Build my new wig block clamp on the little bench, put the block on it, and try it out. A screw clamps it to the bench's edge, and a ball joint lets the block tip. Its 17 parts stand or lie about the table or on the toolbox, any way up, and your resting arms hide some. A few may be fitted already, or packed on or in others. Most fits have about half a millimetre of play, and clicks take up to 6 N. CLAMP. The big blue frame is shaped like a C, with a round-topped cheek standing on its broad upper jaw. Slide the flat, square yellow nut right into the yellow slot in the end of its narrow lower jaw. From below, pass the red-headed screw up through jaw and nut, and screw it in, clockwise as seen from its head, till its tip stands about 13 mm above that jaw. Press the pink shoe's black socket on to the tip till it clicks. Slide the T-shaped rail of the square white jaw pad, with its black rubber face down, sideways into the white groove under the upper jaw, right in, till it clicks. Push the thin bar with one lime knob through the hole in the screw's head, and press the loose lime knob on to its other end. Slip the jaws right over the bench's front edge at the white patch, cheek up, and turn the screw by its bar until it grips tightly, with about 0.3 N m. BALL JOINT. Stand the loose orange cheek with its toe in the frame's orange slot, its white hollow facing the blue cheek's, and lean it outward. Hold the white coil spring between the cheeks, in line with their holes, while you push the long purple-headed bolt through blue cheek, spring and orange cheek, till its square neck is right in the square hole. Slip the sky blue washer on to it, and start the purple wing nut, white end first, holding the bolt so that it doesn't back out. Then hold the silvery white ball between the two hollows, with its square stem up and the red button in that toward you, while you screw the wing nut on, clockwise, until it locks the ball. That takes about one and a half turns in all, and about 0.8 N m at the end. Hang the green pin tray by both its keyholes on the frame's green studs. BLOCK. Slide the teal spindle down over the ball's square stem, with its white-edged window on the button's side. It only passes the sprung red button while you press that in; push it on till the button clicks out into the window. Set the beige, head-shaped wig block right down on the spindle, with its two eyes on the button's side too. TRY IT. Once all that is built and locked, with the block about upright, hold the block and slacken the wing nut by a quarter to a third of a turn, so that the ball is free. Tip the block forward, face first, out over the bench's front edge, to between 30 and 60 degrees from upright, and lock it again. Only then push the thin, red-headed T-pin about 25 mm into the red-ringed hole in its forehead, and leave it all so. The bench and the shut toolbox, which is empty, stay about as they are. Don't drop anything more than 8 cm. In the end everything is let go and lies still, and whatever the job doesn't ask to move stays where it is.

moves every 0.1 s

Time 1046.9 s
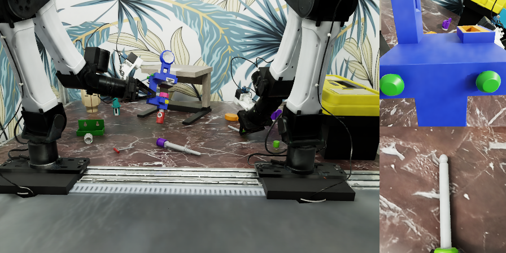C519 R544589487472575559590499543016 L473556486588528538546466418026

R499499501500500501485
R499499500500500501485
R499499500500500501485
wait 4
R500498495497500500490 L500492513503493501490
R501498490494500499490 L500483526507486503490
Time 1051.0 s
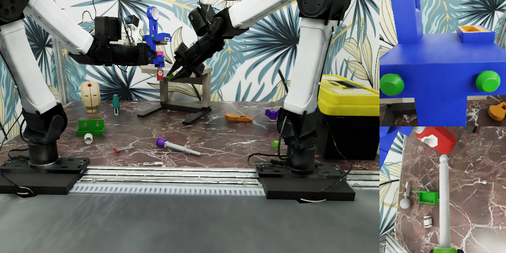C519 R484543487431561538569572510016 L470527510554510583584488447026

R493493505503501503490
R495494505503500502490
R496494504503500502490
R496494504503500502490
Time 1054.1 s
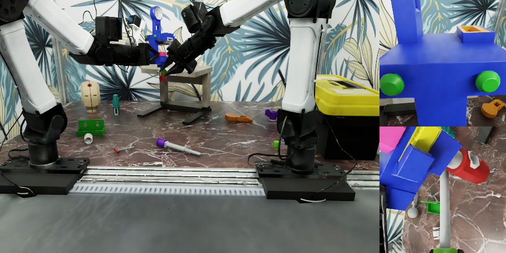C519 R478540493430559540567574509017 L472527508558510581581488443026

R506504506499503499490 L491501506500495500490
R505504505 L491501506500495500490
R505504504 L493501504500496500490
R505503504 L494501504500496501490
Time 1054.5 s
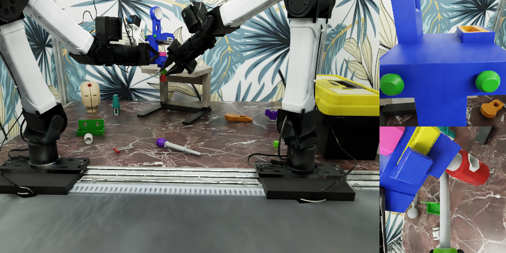C519 R478540493430559540567574509017 L472527508558510581581488443026

R505503504 L494501504500496501490
R505503503 L494501504500497501490
R505503503 L495501503500497501490
R505503503 L495500503500497501490
R504503503 L495501503500497501490
R504503503 L495501503
R504503502 L495501503
R505503502 L496501503
R504503502 L496501502
R504503502 L496501502
R504503502 L496501502
R504503502 L496501502
R504503502 L497501502
R504503502 L497501502
R504503502 L497501502
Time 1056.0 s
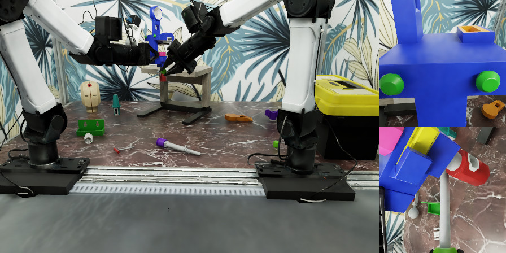C519 R478540494429558540566574509016 L472527508558510581582488444026

R504503501 L497501502
R504503501 L497501502
R504503501 L497501502
R504503501 L497501502
R505503495 L497501502
R506502489 L497501502
R508502484499501498490 L497501502
R510501479499501497490 L497501502
R511500476498501497490 L497501502
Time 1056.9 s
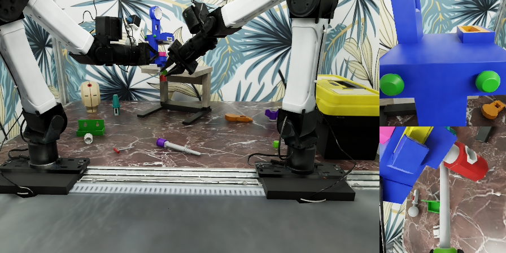C519 R479540492429558540566574509016 L472527508558510581581487443026

R511499474498501497490 L497501502
R512502468497498496490 L495502503
R513505464495495494490 L492502504500497501490
R516509463496489491490 L490503506500495502490
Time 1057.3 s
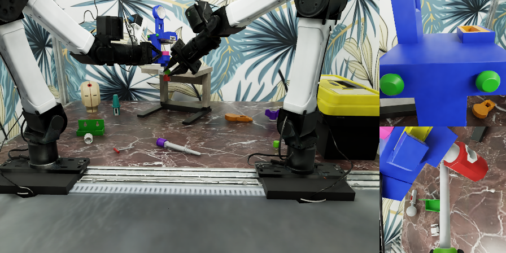C519 R482540489431559542567573509016 L475526506562509578578486439026

R520513462496483488490 L487504508501493503490
R523517458496477485490 L484504510501492503490
R523518457496473485490 L488503507501494503490
R525520450493471485490 L486504508501493503490
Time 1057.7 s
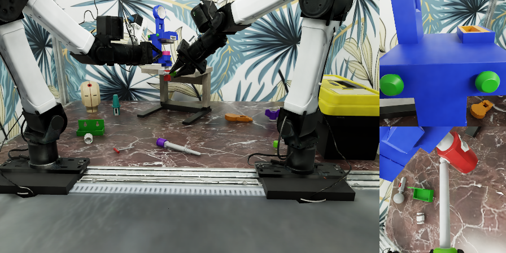C519 R487541487432563537572566522016 L475526506563509577578485439026

R527521443490469485490 L485504510501492504490
R528521437487467486490 L483504511501491504490
R529521431484465487490 L480504513502490504490
R523519433482471489490 L477503516502488504490
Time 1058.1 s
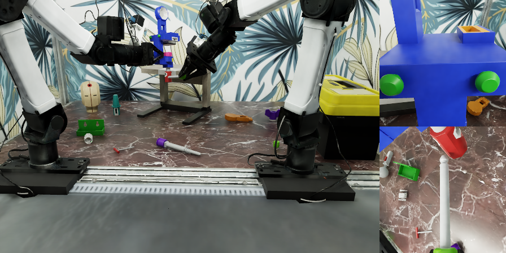C519 R497545482437574524577555534016 L473527508559510580581486443026

R523513438483470494490 L479501514502489503490
R508491451490465506490 L505501496
R504475462495461516490 L523501486500512499490
R503465472497461522490 L524501485499514498490
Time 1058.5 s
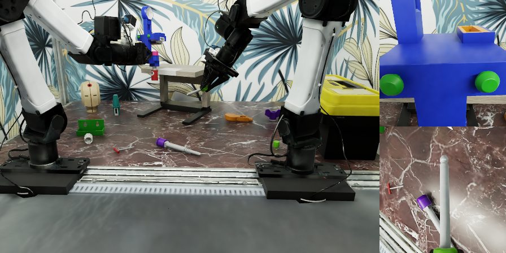C519 R511550476444582505578551538016 L466527512547510588588490454026

R500459476499461528490 L517501489499512498490
R498455477500463532490 L512501492499509498490
R497451481505467536490 L509501494499507498490
R496447487509471538490 L506501495499505499490
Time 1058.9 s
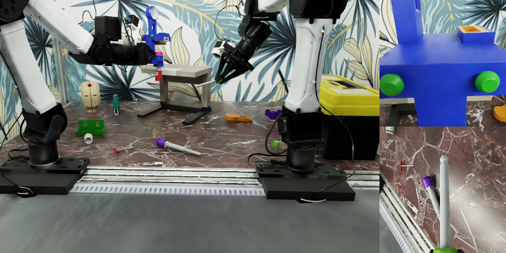C519 R522543477434575493562559552016 L469527510553510584585490448026

R486454486508477534490 L511496491502511497490
R476462484506481529490 L515491486504518495490
R469469482504485525490 L519488481506523494490
R468471485503488522490 L519487478507525494490
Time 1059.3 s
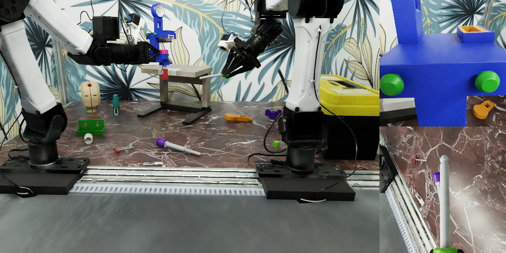C519 R525540477429569488550562560017 L474524506567506574574488434026

R468472489502491521490 L517488476507525495490
R469473491502492521490 L516491474507526496490
R472474493501493520490 L514494472506526497490
R478477496501496518490 L512497470506525498490
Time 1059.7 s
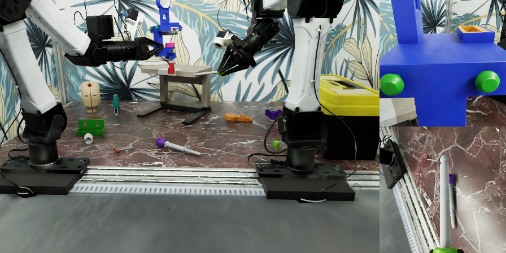C519 R521537475425565485542564565017 L478519499583496556555491417026

R483480498499499515490 L510501470505524499490
R486484498499500513490 L508504473504522500490
R489486499498501510490 L505506478503518501490
R492489499499501508490 L503509483501514502490
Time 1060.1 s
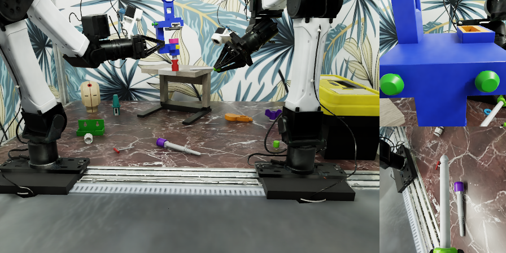C519 R518535474421559483536567565017 L481516490593490535535497406026

R494492500499501506490 L502511487499511502490
R496494500499501504490 L500513490498509502490
R498497500 L500515493497507502490
L499517495496506503490
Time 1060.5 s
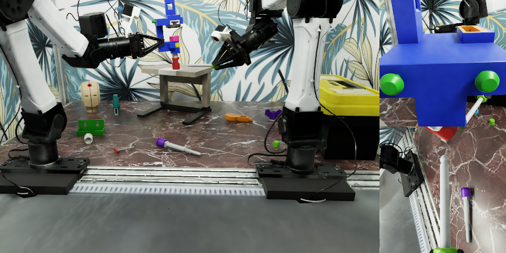C519 R517533474418555483533569564017 L481514485597488523524503403026

L498518496495505503490
L498519498494504503490
L498519502493501503490
L499519505493499503490
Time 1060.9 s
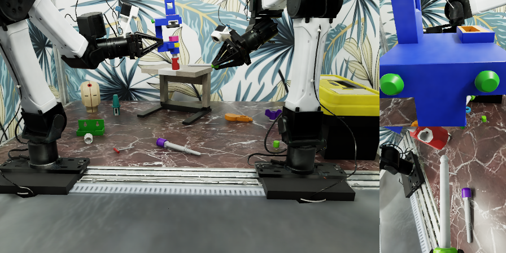C519 R517533474418555483534570563017 L481514482598488516517506402026

L499519508492498503490
L499519509491497503490
L499520510491497503490
L499518509491497503490
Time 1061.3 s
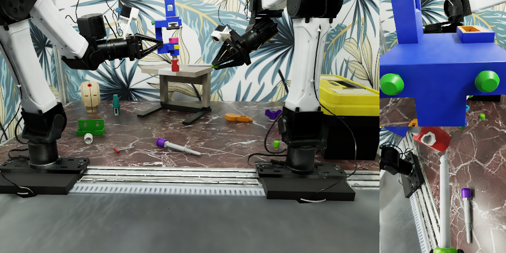C519 R517533474418555484534569564017 L481516482598489516517504401026

L499514507493497502490
L499508505495497501490
L500503504498498501490
L500500503
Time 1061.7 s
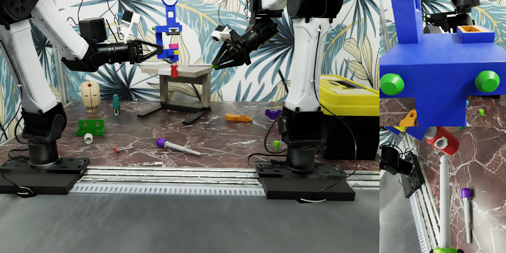C519 R517533474418555484534569564017 L481519483598492519519498402026

L500498501
L500497500
L500495500
L500495500
L500495499
L500495499
L500495499
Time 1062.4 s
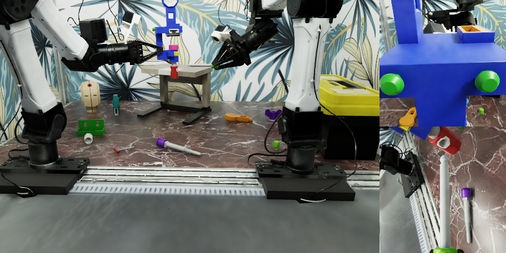C519 R517533474418555484534569564017 L480520484598493520520497402026

L500495499
R495503501502499502490 L501496499
R489505502503499503490 L501496499
R490504502503499503490 L500496499
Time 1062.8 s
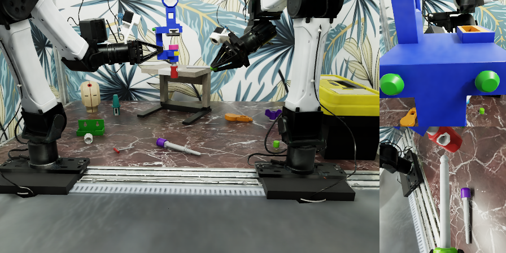C519 R515534473418555483533569565017 L480520484598493520520498402026

R489503503502500504490 L500496499
R490502503501501505490 L500497499
R491502501500501505490 L500498499
R490500501500501505490 L500498499
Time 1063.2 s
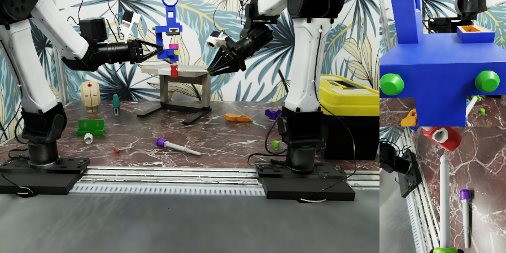C519 R513537473418555483532568566017 L481519484598493520520499402026

R490498501499501505490
R490498500499501504490
R490497501498501504490
R490496502498501504490
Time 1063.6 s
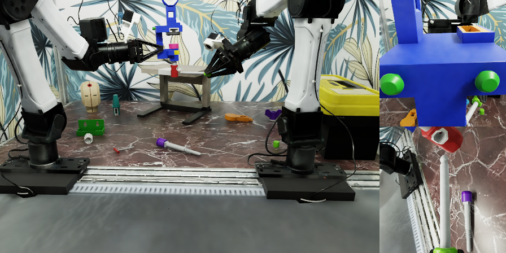C519 R511538472418555483532569565017 L481519484598493519519499402026

R492495502498501504490
R494495502499500504490
R496495502499500504490
R496496502499500504490
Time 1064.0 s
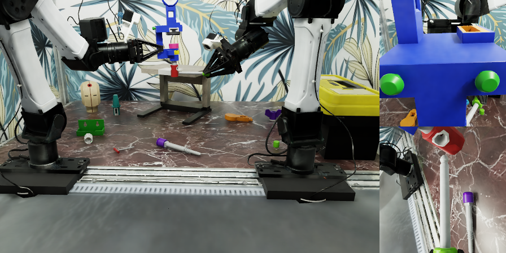C519 R510538472418554482532570564017 L481519484598493519519499402026

R496496502499500504490
R496495502499500504490
R497496502499500503490
R498498501
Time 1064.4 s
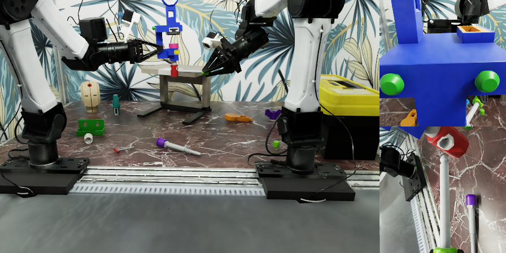C519 R510537472417552482531571564017 L481519484598493519519499402026

R499499502
R499500502
R500501502
R500501502
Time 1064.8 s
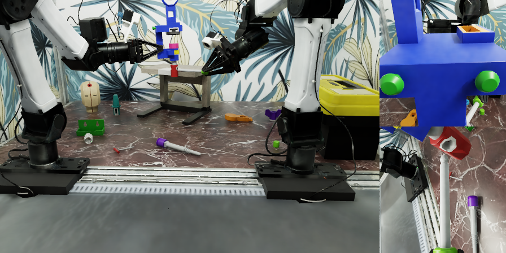C519 R509537472416551482530571564017 L481519484598493519519499402026

hold
hold
hold
hold
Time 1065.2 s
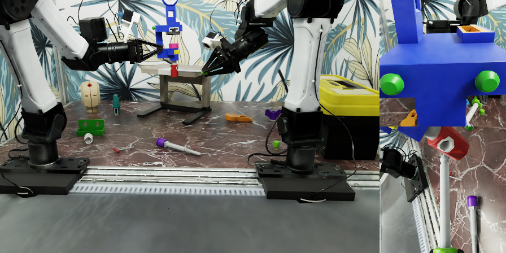C519 R509537473416551482530571563017 L481519484598492519519499402026

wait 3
R502500501
R503499502
R504499503
R504499503
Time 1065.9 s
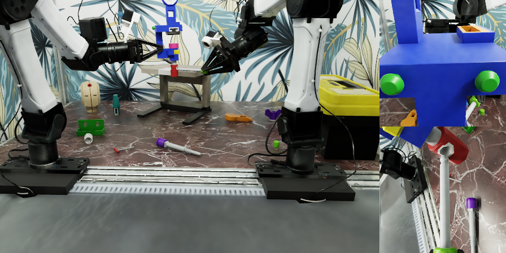C519 R509536474416551482530571564017 L481519484598492519519499402026

R504499502501499500490
R504499503
R504499502
R504500501
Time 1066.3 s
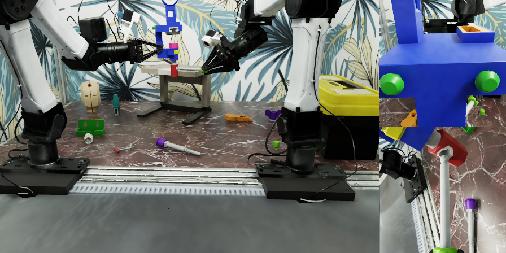C519 R509536475416551482529570565017 L480519484598492519519499402026

R504500500
R504500499
R503500499
R502501499
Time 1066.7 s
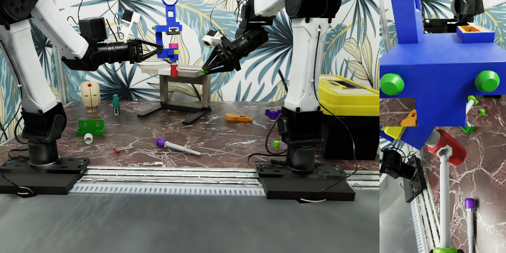C519 R510536475416551482529570565017 L480519484598492519519499402026

hold
hold
R498500500500499501490
R495500501
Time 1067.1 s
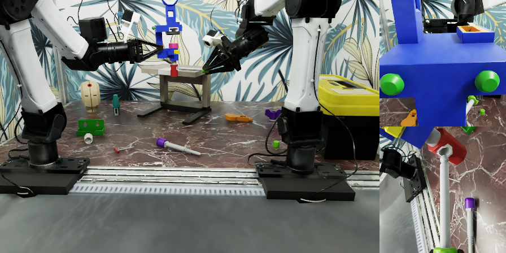C519 R510536475416551482529570565017 L480519484598492519519499402026

R493500502500498501490
R492499503
R491499504500498502490
R490499502500497502490
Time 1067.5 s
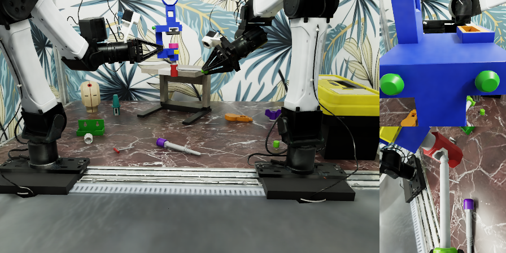C519 R509537476416551481529570565017 L480519484598492519519499402026

R489498502500497502490
R489498502500497502490
R489499501500497502490
R488499501500496502490 L501501498
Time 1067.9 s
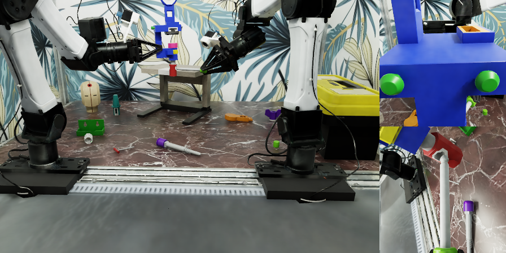C519 R509537477416551480528571564017 L480519485597492521521499402026

R488499500500497502490 L502501497
R489499499501497502490 L502500497
R489499497501497502490 L502500496
R489499497501497502490 L502500496
R489499497500497502490 L502500497
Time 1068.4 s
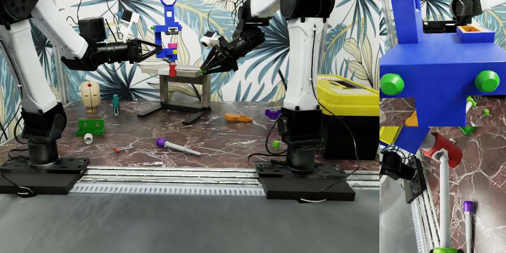C519 R508536478416551480528571564017 L480519485597492522522499402026

R489499496500497502490 L502500497
R492500498 L501500497
L498500502
R502500503 L496500505500497499490
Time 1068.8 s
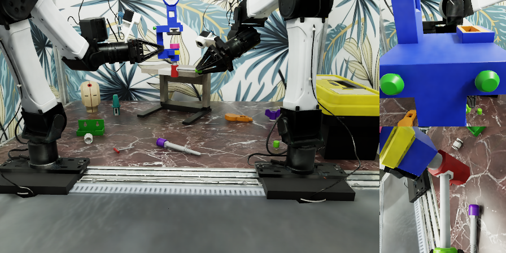C519 R505536476416549477524571566017 L481519483598493517517499402026

R502500502 L497500505500497499490
R502500502 L497500504
R503501502 L498501504
R502502501 L498502504
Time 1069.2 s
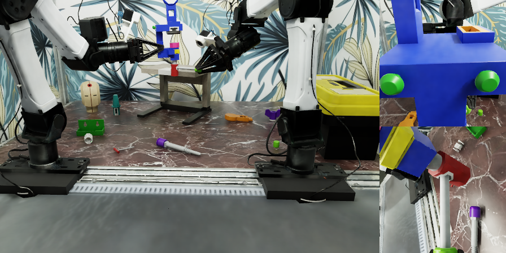C519 R505536477415548477523572566017 L481518483598492518518500402026

R502502501 L498502503
R502502500 L499502503
R502502500 L499503502
R502502500 L499503502
R498502502500500498508 L499503502
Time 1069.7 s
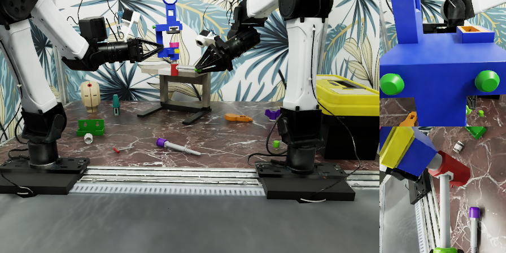C519 R504536477415548477523572566017 L481518483598491518518500402026

R494502504 L499503502
R491502505 L500503502
R490503506 L500503500
R488503505 L501503498
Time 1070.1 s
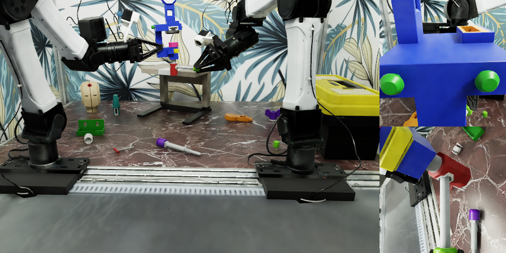C519 R503535478415548478525573564017 L480518484597491521521500402026

R486503504501498498500 L502503497
R489503503 L502502497
R490502503 L502501498
R491502502 L501501498
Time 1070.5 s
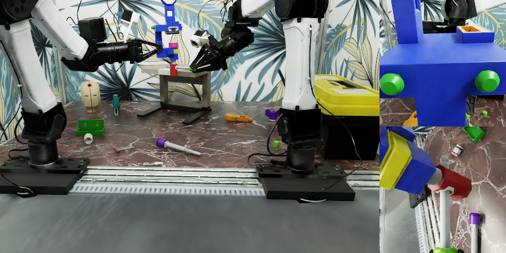C519 R500536479416549477524573564017 L480518484597491521521499402026

R491502502 L501501499
R489502502500499498500
R489502503
R489502503
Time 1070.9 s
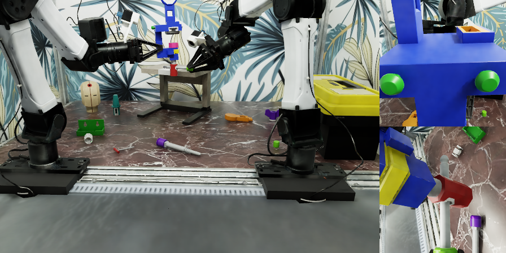C519 R498536480416549476525573563017 L480519484598491520520499402026

R492502502
R495502501
R496502501
R496502501
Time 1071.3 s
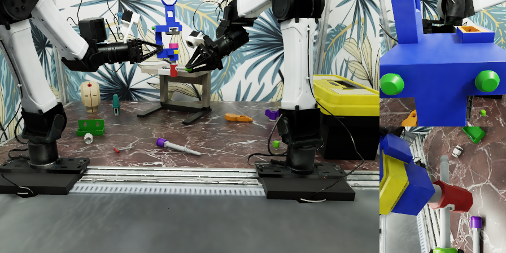C519 R497536480417550476526573563017 L480519484598492520520499402026

R497501501
R498501500
hold
hold
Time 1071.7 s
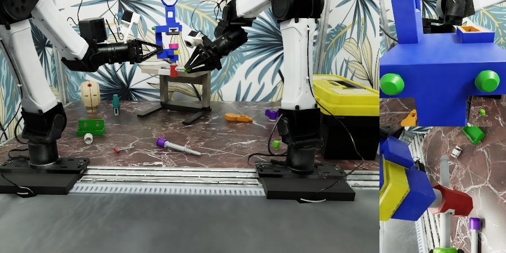C519 R497536481417550476525572564017 L480519484598492520520499402026

hold
hold
R500500499500499500516
R500500500500499500516
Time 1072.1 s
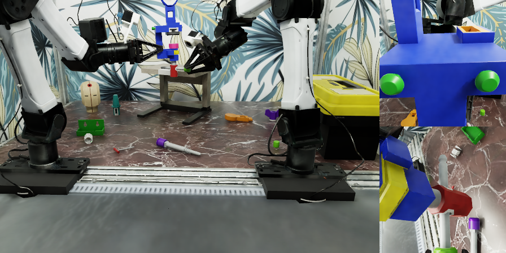C519 R497536481417551476526572564028 L480519484598492520520499402026

R500500499500499500510
hold
R500497499
R500497499
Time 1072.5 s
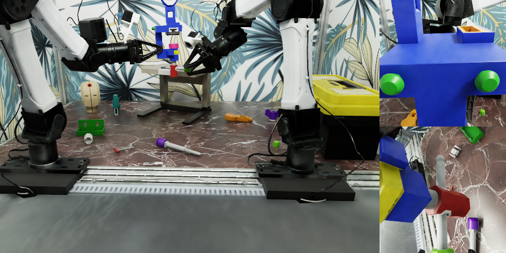C519 R496537481417551476526572565033 L480519484598492520520499402026

R507495498498500500500
R514494497495501499500
R518492500496501500500
R519491503
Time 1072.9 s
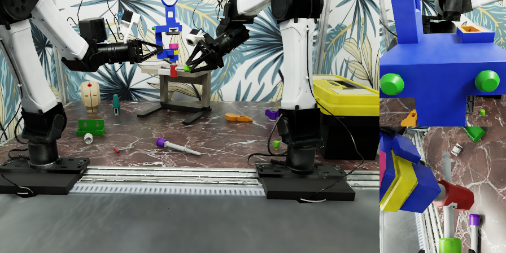C519 R499534481418551475526572565033 L480519484598492520520499402026

R517492504499501501500
R514493502
R512494501
R511495502
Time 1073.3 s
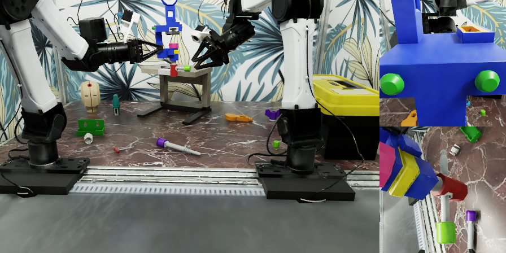C519 R502532482418552476526571566033 L480519484598492520520499402026

R510495503499500501500
R510495502
R509495501
R507497500
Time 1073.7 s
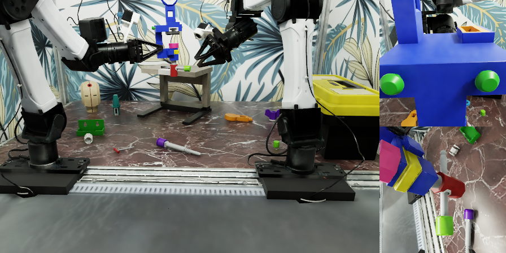C519 R505531483418552476525570567033 L480519484598492520520499402026

R505499500
R504500500497501501500
R504500501498501501500
R504500501498502501500
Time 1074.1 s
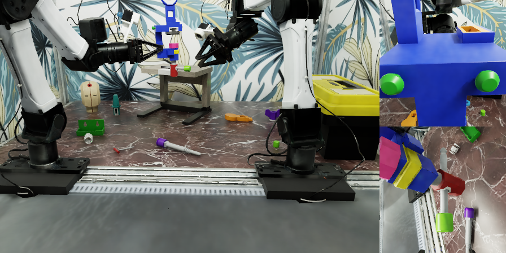C519 R505531483418552475525571566033 L480519484598492520520499402026

R503499501
hold
hold
R499499498
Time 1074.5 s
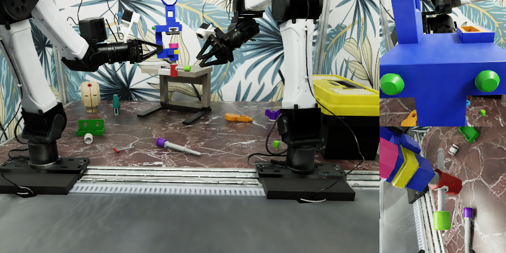C519 R506531484418551476525571566033 L480519484598492520520499402026

R499499498
hold
hold
hold
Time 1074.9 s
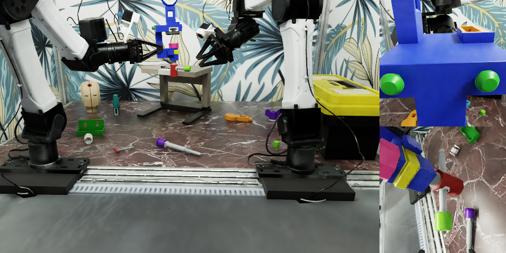C519 R506531484417551476525572565033 L480519484598492520520499402026

hold
hold
hold
hold
